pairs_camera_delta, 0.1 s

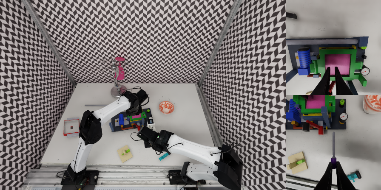R 48 262 787, -10 19 98, 98 -12 13, 11. L -60 129 913, -4 42 91, 99 -14 10, 11. Camera 880, -1 -63 -77

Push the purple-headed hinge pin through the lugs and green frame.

R: position x=-15 y=-16 z=-9 rotation rx=-0.4 ry=+5.6 rz=-3.5 grip=-10 | L: position x=-14 y=-17 z=-19 rotation rx=-0.4 ry=+0.9 rz=+0.7 grip=+13
